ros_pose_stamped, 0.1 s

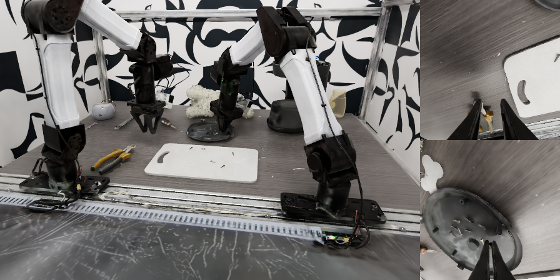R 401 -30 30, 21 15 -97, -61 -75 -25, 4. L 257 184 68, 1 -1 -100, -38 -92 0, 27. Camera -550 -138 393, 91 15 -39, 16 -99 0
right_pose: {position: {x: 0.4014, y: -0.0303, z: 0.0304}, orientation: {x: -0.932, y: 0.337, z: -0.077, w: 0.106}}
right_gripper: {position: 0.0041}
left_pose: {position: {x: 0.2568, y: 0.1845, z: 0.0681}, orientation: {x: 0.981, y: -0.196, z: 0.006, w: 0.001}}
left_gripper: {position: 0.0273}

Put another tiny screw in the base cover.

right_pose: {position: {x: 0.4010, y: -0.0301, z: 0.0321}, orientation: {x: -0.934, y: 0.335, z: -0.073, w: 0.106}}
right_gripper: {position: 0.0174}
left_pose: {position: {x: 0.2565, y: 0.1846, z: 0.0681}, orientation: {x: 0.981, y: -0.196, z: 0.006, w: 0.001}}
left_gripper: {position: 0.0276}
